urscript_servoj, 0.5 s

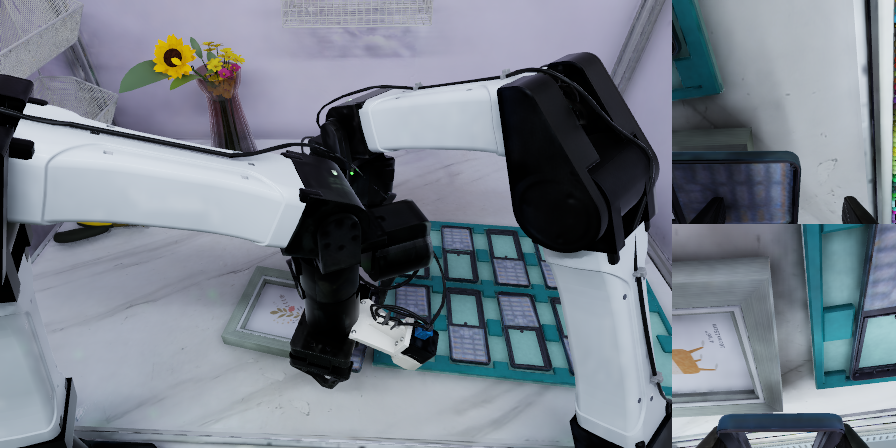R joints 43 118 95 -78 -15 55, 225 -39 78, -34 5 -94, -24 -97 3, 54. L joints -67 105 78 -63 0 36, 125 -8 79, -1 -1 -100, -97 24 1, 60. Camera -148 -32 558, 73 5 -68, 5 -100 -2
servoj([0.7446, 2.0659, 1.6495, -1.3632, -0.2617, 0.9574]) # right
rq_move(111) # right
servoj([-1.1776, 1.8362, 1.3639, -1.0938, 0.0074, 0.6324]) # left
rq_move(93) # left

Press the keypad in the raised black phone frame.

servoj([0.7435, 2.0534, 1.6402, -1.3536, -0.2798, 0.9595]) # right
rq_move(148) # right
servoj([-1.1912, 1.8368, 1.3305, -1.0593, 0.0078, 0.6192]) # left
rq_move(94) # left
